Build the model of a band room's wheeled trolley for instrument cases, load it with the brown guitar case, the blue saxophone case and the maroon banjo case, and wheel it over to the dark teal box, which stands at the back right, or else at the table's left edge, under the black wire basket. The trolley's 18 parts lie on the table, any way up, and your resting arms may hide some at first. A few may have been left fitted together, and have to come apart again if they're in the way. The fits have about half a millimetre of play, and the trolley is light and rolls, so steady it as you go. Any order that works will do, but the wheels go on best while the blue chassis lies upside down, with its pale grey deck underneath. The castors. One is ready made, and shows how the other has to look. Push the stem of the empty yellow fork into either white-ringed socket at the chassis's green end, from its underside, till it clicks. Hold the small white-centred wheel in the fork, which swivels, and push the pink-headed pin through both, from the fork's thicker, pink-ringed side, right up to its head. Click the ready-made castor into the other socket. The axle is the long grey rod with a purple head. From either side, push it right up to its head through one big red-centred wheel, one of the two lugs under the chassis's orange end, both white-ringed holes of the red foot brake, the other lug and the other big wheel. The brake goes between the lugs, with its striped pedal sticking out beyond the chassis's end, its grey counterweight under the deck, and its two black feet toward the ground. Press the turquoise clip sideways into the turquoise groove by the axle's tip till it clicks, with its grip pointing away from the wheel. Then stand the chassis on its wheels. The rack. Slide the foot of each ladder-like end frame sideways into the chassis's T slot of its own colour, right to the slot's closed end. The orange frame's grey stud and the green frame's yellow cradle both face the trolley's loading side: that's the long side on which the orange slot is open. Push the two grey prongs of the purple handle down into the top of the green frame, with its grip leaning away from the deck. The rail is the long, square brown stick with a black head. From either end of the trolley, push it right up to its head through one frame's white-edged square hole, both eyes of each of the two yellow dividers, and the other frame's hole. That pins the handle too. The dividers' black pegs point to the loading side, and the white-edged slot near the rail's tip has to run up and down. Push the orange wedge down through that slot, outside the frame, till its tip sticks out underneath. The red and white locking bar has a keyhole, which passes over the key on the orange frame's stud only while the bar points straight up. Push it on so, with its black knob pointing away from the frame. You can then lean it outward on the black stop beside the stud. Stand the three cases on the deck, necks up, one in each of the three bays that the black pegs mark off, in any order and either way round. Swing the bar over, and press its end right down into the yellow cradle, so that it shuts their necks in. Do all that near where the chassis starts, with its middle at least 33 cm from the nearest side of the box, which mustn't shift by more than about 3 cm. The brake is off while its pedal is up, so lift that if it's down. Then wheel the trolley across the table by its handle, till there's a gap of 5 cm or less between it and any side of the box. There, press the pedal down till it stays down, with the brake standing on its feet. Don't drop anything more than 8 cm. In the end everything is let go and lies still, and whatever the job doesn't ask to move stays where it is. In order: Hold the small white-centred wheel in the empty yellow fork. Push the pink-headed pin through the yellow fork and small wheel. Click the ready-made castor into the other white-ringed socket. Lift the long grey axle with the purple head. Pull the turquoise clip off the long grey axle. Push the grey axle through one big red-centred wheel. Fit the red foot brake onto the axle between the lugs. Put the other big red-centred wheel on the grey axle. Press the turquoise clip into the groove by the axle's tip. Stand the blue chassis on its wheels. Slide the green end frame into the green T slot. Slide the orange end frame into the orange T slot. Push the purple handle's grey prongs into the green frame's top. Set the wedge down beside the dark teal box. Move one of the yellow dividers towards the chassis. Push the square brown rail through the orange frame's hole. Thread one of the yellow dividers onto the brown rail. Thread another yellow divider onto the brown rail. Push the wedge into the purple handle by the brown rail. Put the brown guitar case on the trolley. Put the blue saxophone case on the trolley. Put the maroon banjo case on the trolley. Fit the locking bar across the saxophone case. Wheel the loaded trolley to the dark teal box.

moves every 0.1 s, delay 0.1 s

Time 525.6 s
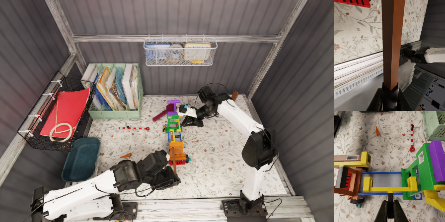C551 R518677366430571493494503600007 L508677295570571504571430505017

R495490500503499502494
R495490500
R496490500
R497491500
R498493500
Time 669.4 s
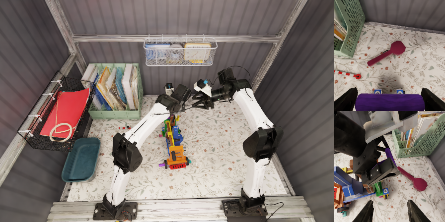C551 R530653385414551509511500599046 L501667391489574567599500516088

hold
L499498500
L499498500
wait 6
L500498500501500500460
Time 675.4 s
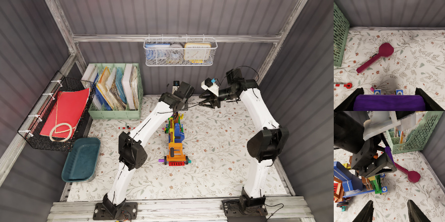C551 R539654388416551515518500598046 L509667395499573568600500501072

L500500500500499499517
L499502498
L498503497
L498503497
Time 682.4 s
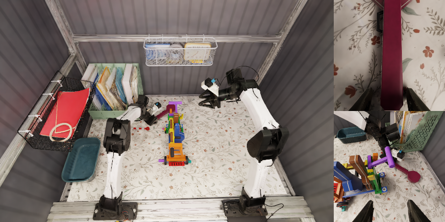C551 R539654388416551515518500598046 L475723406538587531565499424046

L506496505
L505496505
L505496504
L505496504
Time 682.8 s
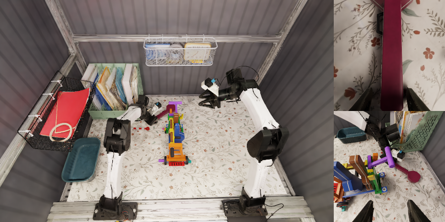C551 R539654388416551515518500598046 L476723407538587531565499424046

L504496504
L503497504
L500497504
L499498503
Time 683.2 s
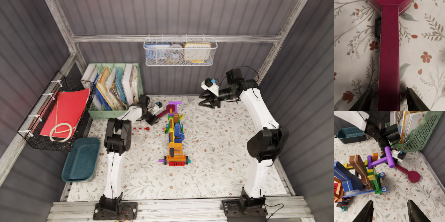C551 R539654388416551515518500598046 L477722407539586532565499424046

L498499502
L498499501
hold
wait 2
L499500500499501501460
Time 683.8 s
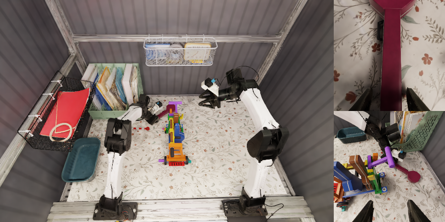C551 R539654388416551515518500598046 L477722408538586533566500425046

L499500500499501501460
L500501499499501501476
L500501497499501500477
L500501497499501500477
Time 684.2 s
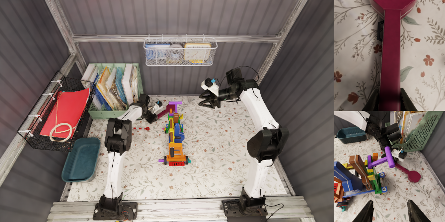C551 R539654388416551515518500598046 L477722409538586533566500425025

L500501497499501500477
L500501497
L500501497
L500501497
L501501497
L500501497
L500501497
L500501497
L500501497
L500501498
L500501498
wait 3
R507506499504500500500 L498492497499500502490
R513512497508499500500 L496484495498501503490
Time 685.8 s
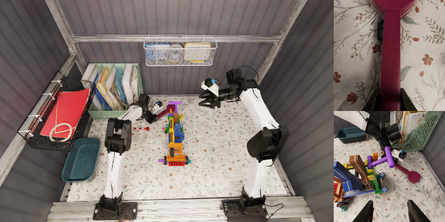C551 R539654388416551515518500598046 L477722408538586533565500424025

R520520488507499499500 L493474495501503506490
R525515482508500499500 L491465497504504508490
R525509480509500500500 L490458500507505509490
R521508476509499500500 L491451503510504509490
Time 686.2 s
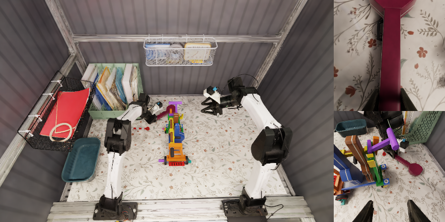C551 R545666383417553515519501598046 L475720404535590527562500421025

R519512474508499500500 L493446506513505509490
R518516473506499500500 L495442509516505508490
R517517471506500500500 L499449512515503505490
R516518471506500501500 L501459513514501503490
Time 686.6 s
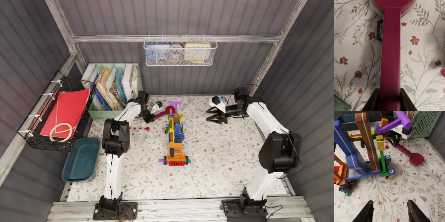C551 R551674375417553517520500598046 L473712402529591529556508418025

R514517470506499501500 L501470513511500501490
R512517470506499501500 L501475513509499500490
R511517469506499500500 L501476513509499500490
R510518468505500500500 L501476513509499499490
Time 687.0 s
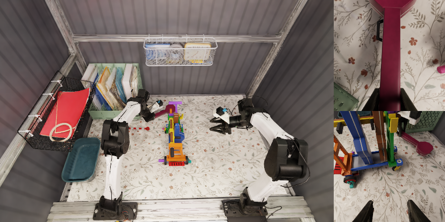C551 R556683364417553517520500598046 L473710402528591530556510418025

R509518467505500501500 L502476513509499499490
R508519467505500501500 L502477512508499499490
R507519467505500501500 L502484510506500499490
R505519466505500501500 L502492507504500499490
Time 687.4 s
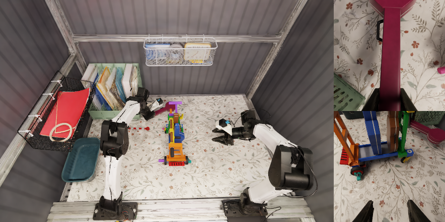C551 R559691354417553519522499598046 L473704405528589536556516419025

R504519466505500501500 L501499503
R503518467504499501500 L500503499
R502510478504499501500 L500504498
R501508481503499501500 L500504498
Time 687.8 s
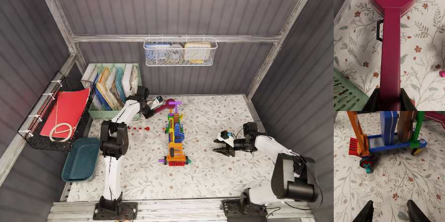C551 R560698343417552520522499597046 L473703406528588538556517419025

R500507482502500501500 L500504497
R500508479 L500504497
R500507481500501501500 L500504497
R500505484 L500503498
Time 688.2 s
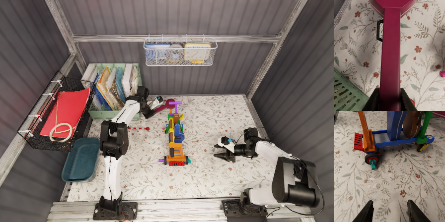C551 R560702339417552521523498597046 L473704406528588538556517419025

R499504486499500501500 L500502498
R499503488
R499503488
R500503487
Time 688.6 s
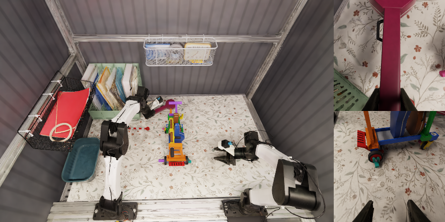C551 R560703336417552520523499597046 L473704406528588538556517419025

R500503487499501501500
R500501489
R499500491
R499499494
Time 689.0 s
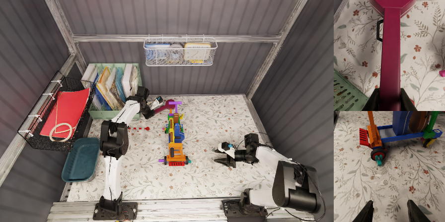C551 R560704334417552521524500597046 L473704406528588538556517419025

R499499495
R499499494
R499499494
R499499495
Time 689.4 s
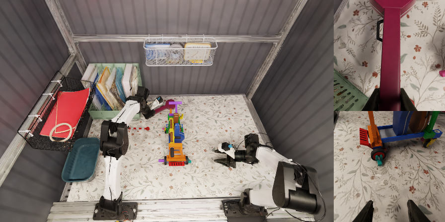C551 R560704333417552521524499597046 L473704406528588538556517419025

R499499496
R499500497
R499500498
hold
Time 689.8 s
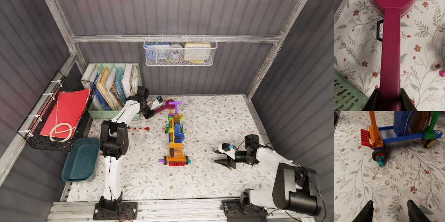C551 R560704333417551521524499597046 L473704406528588538556517419025

hold
hold
R498494500503498506500 L497487502504499504490
R495488501506496512500 L494474504508497507490
R497486503506498515500 L496460504511497509490
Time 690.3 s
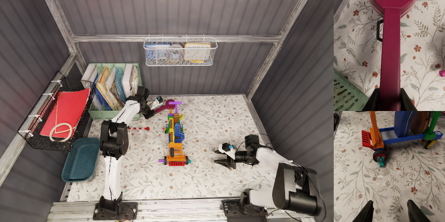C551 R560703333415548521523499597046 L473703406527588539556519419025

R499488505506499516500 L498451504514498510490
R502488508506500515500 L500450504515498510490
R503489509506501515500 L501451504515499510490
R505488510506503515500 L502452503515500511490
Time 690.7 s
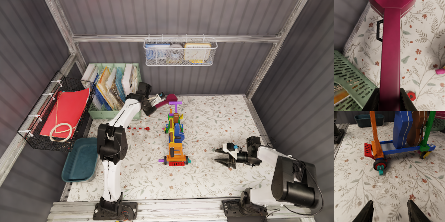C551 R560701333409535523524500597046 L475690405522584549554531422025

R506486512507503514500 L502453503514500510490
R508490512505504512500 L505451503515501510490
R509494513504505510500 L508448503516502510490
R511496513502505509500 L510446501517503510490
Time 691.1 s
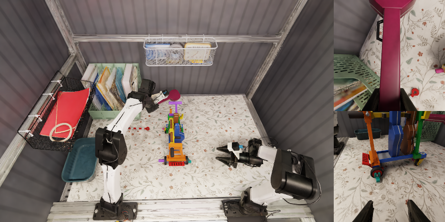C551 R562698336406521528529501596046 L479676404517579559547546425025

R508497510503504506500 L513446498517504510490
R505499507502502503500 L514448496516505511490
R502498505 L512452497515505511490
R501500504 L515456494514506513490
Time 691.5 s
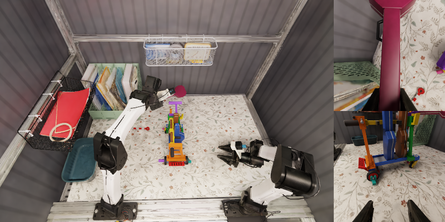C551 R564698337406516532532502595046 L485665401516573566538557427025

R501500504 L517460490513506516490
R501500504 L512469492510504514490
R501500503 L514472489510505516490
R501500502 L514474487510506518490
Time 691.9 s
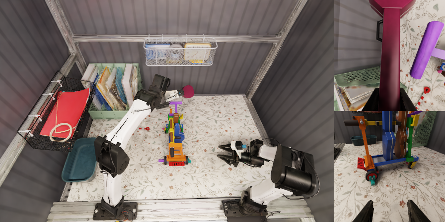C551 R564698338407515532532500595046 L494656396516569571522568430025

L517472482511507521490
L520469479511508522490
L520470477511509522490
L516473477511508523490
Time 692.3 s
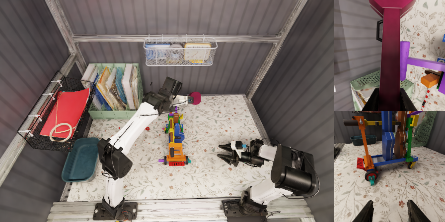C551 R564697338407515532533499595046 L503651388513567573500574433025

L512483479509507524490
L511489480507506524490
L510494482506505524490
L509499485506505524490
